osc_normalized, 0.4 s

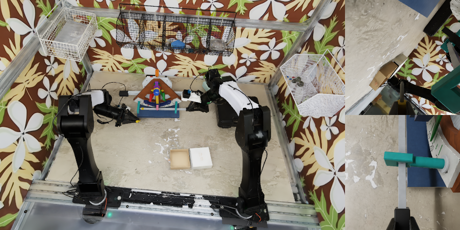R 422 -63 110, -1 61 -79, 99 9 6, 15. L 340 195 92, -2 -92 -39, 56 -33 76, 11. Camera -158 2 876, 57 2 -82, 8 -100 3

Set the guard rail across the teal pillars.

[-0.001, 0.002, -0.002, 0.000, 0.000, 0.000, 1.00, 0.000, 0.000, 0.000, 0.000, 0.000, 0.000, 1.00]
